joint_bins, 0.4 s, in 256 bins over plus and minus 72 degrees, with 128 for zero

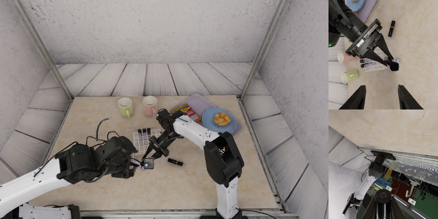R joints 34 112 89 -69 -59 58, 221 19 165, -49 71 -51, -56 -70 -43, 19. L joints -65 70 77 -62 -16 38, 173 53 263, 49 -38 -78, -84 2 -54, 46. Camera -129 -57 884, 66 0 -75, 0 -100 0

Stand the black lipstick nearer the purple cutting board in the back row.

129 126 125 137 127 138 16 129 128 127 129 129 129 126
